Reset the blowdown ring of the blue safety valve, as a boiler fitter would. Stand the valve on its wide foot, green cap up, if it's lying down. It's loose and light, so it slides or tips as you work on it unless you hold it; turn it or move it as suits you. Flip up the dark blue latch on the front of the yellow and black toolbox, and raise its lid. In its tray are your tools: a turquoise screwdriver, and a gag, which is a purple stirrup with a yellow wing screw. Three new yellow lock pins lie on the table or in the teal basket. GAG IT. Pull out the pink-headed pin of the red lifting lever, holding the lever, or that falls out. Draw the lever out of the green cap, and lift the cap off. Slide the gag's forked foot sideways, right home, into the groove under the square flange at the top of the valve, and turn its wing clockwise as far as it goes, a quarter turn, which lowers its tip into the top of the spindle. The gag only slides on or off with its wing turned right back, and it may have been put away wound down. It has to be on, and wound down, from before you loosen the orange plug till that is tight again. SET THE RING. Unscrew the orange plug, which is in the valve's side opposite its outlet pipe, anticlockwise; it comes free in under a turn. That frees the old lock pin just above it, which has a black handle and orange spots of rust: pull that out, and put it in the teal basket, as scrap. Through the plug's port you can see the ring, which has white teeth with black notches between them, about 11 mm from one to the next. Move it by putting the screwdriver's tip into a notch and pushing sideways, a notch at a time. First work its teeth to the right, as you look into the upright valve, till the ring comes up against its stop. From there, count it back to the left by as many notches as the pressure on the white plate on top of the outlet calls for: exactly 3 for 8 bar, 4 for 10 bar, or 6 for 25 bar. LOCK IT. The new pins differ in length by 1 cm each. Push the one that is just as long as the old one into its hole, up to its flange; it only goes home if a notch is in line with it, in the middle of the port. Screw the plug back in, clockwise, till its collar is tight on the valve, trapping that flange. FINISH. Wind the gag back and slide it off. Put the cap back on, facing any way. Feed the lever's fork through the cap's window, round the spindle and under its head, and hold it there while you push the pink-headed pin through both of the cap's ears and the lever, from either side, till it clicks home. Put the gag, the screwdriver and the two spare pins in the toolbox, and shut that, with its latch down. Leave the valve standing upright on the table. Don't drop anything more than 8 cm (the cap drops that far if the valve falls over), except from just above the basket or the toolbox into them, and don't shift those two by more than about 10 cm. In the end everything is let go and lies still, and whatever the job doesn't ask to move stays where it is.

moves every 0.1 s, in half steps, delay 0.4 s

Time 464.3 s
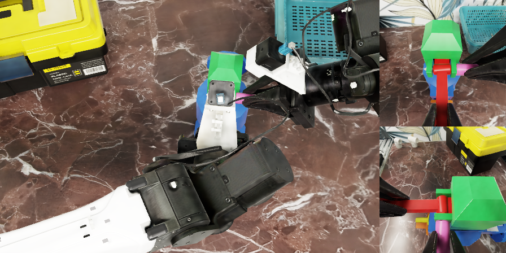C566 R516658332416553511513500599015 L506658321512558581599498487013

R495488498503498505500 L507500501498508487490
R495488498503498505500 L502502499498518487490
R495488498503498505500 L496500497500528487490
R492488497503498505500 L494498492499536489490
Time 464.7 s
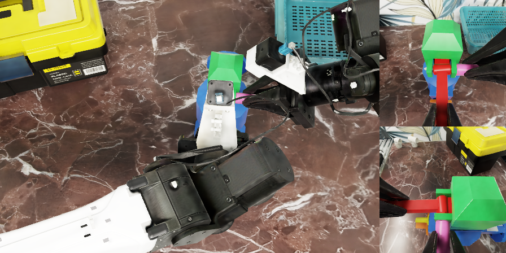C566 R516658332416553511513500599015 L506658321512558581599497488013

R493488499504498505500 L494494492498534492490
R496490500506498504500 L498490492497530495490
R498490501506498504500 L503490496496522497490
R500492500507496501500 L506490495496518497490
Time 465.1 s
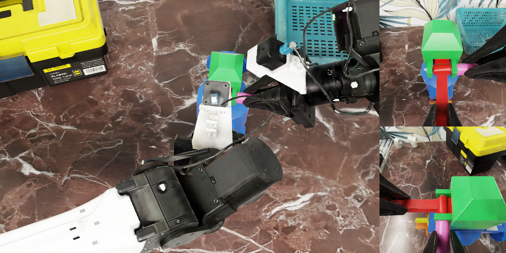C566 R516658332416553511513501599015 L505659321518556581598494482013

R502496499504498500500 L509496496496502502490
R503498496 L509502496497488508490
R504500498501500497500 L506500495498478510490
R505504496 L503500492500470509490
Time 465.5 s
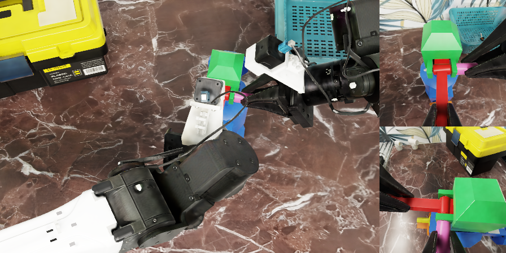C566 R515658332415552511513502599016 L504659322524556579597494475013

R499504494 L496502491498478505490
R498502492495502498500 L492502493499486503490
R498502492492502497500 L490502494498492501490
R498502492492502497500 L489500496
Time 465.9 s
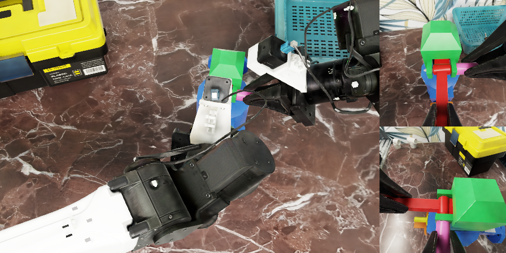C566 R516658333416552512513498599016 L506658322517557581598498480013

R498502492493502499500 L489500496
R499502494495502498500 L490500498
R500502496495502498500 L490500498
L491500500
